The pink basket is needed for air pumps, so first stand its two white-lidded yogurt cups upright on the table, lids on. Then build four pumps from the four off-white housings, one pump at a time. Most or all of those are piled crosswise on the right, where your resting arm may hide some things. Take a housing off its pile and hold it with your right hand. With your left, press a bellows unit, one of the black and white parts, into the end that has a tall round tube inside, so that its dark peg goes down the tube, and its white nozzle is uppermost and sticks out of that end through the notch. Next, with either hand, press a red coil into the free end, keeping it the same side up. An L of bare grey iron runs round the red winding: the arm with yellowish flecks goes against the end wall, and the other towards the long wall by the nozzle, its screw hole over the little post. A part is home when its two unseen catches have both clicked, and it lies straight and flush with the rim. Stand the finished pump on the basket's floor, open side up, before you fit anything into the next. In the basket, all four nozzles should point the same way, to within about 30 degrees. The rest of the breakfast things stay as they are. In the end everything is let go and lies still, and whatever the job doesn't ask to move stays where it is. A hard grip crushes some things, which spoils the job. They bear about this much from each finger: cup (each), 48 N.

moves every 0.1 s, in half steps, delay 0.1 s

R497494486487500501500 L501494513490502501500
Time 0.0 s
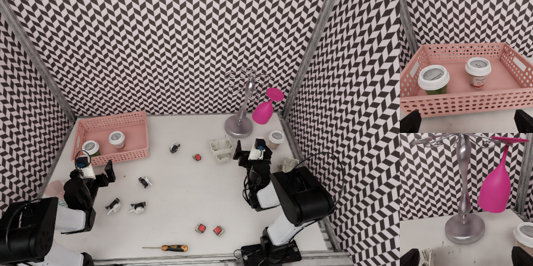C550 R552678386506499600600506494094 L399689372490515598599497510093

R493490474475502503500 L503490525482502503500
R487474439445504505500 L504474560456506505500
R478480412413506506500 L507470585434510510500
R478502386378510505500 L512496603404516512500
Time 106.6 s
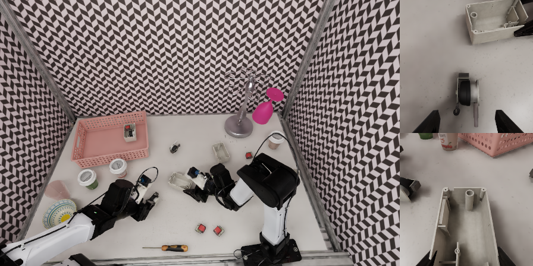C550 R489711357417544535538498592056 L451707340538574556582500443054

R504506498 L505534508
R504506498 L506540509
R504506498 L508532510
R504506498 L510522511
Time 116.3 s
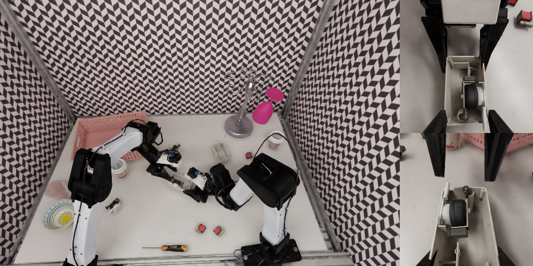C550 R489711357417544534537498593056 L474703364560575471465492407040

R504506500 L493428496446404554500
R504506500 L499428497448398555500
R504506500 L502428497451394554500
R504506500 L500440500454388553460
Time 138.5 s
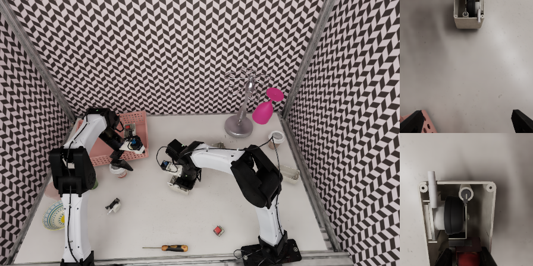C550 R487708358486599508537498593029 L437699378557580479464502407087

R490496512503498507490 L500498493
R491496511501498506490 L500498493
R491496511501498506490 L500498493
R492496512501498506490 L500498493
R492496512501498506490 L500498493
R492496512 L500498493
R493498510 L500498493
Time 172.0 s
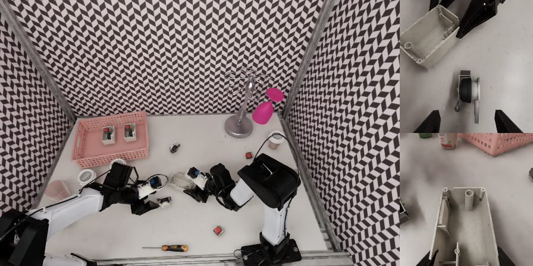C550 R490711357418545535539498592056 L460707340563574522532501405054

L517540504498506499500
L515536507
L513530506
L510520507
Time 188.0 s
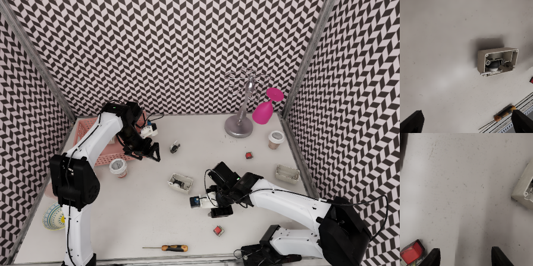C550 R510698327458590505475483595053 L450687371537592490582462458087

R549516424498420456500 L470520507538620460500
R528514454497440475500 L468518505543618459500
R504508476501458491500 L469514504548618455500
R484504499504476505500 L471514505556616453500
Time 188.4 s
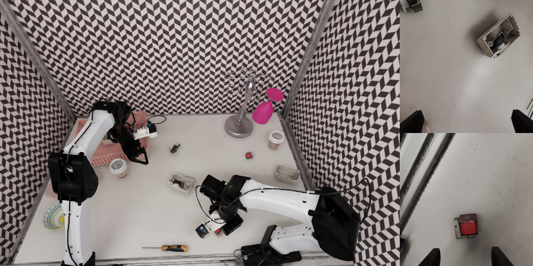C550 R520704314488599488440503580053 L444688374543589486541467415087

R472506506506484513500 L473516509564616453500
R470504509506490516500 L477538506555606455500
R467500510505492518500 L480562506545596460500
R464492512507494519500 L491580499520570470500
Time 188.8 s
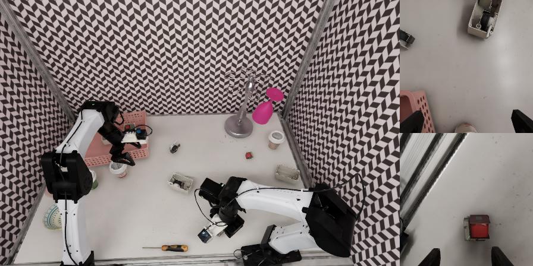C550 R522706313493599486435506576053 L438688377551585488488493401087

R462490514507494519500 L500584496500544478500
R464490512507496519500 L507558493492524483500
R464490512506496520500 L509530494493512486500
R465490511505496518500 L509510494494506487500
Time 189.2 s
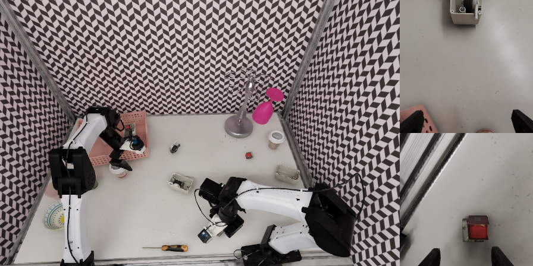C550 R521706313493599487435505576053 L436698378552583480466499406087

R472490506505496515500 L509506494493504488500
R479490503502498511500 L508508491490502489500
R487492501500500507500 L509510489489502488500
R493494500 L508512488488500490500
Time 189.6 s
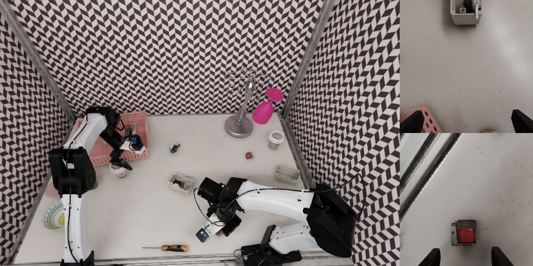C550 R518706314487599489433499574053 L436698378552583481463502407087

R497496501 L503510485488500492500
R499496502 L501502484491498496500
R499496502 L498496484491498499500
L499496483491500499500
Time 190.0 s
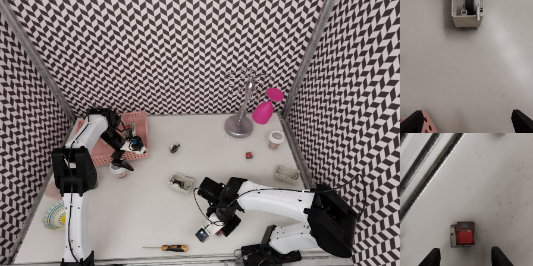C550 R517705314485598489433498574053 L438700379556580479463502407087

L499496483492500502500
L499496483492500502500
L498494484492500502500
L498490484493500500500
L498486484493500500500
L498488484493498500500
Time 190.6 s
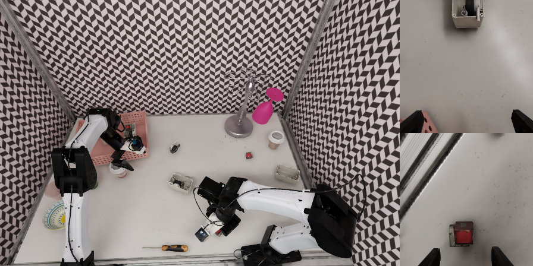C550 R517705314485598489433498574053 L438700379556580479463502407087

L500488486493500500500
L500488486493500500500
L500488486493500500500
L500488486493500500500
L500488486493500500500
L500488486493500500500
L501488484493500500500
L499490483493500500500
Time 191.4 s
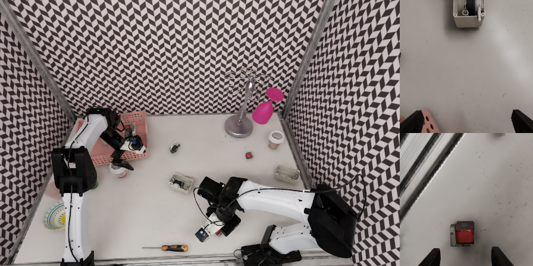C550 R517705314485598489433499574053 L437699379556580480463503407087

L500492481491500499500
L500492481490500501500
L500492481490500501500
L500492481490500501500
L499492480490500501500
L499492480490500501500
R499510497 L499492480490500501500
R500520493 L500492481490500501500
R500532493 L499494480490500501500
R503544492 L499494480490500501500
R504546493 L500494478490500501500
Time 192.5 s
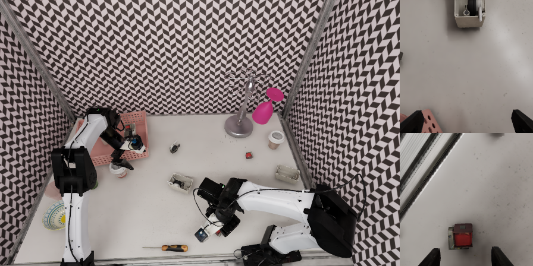C550 R517706314484598489433497575053 L437699380557580481463504407087

R502544494 L500494478490500501500
R502532494 L500494478490500501500
R503524495 L500494478490500501500
R505518496 L500494478490500501500
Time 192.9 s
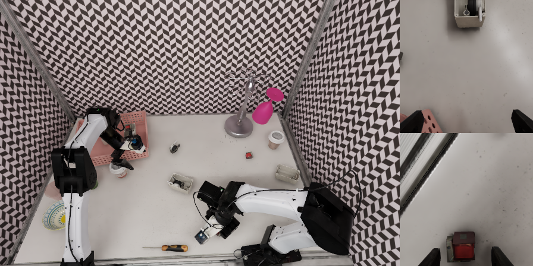C550 R517710314484598489434497575053 L437699380557580481463504407087

R507518493 L500494478490500501500
R510518492 L500494481490500501500
R510518492 L500496481490500501500
R510514492 L500496481490500501500
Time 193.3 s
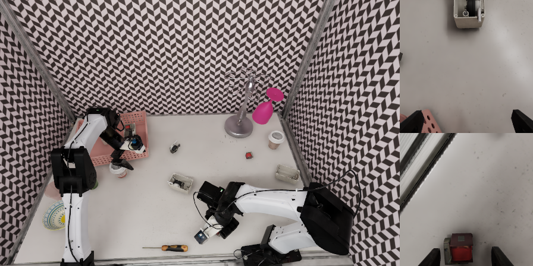C550 R516711314484598490434497575053 L437699379557580481463504407087

R505508496 L499496483490500501500
L499496483490500501500
L499496483490500501500
L499496483490500501500
